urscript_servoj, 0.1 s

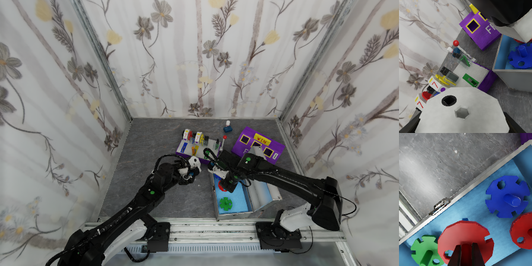R joints 55 84 71 -63 0 -1, 173 -56 158, 12 18 -98, 83 -56 -1, 12. L joints -36 48 23 7 8 42, 245 101 200, 68 -66 -33, -68 -39 -62, 75. Camera -127 73 901, 63 -1 -77, -1 -100 1
servoj([0.9607, 1.4586, 1.2453, -1.1008, -0.0008, -0.0250]) # right
rq_move(223) # right
servoj([-0.6254, 0.8446, 0.4016, 0.1147, 0.1377, 0.7280]) # left
rq_move(58) # left

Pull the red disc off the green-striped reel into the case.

servoj([0.9614, 1.4819, 1.2492, -1.1122, 0.0009, -0.0264]) # right
rq_move(255) # right
rq_move(165) # left
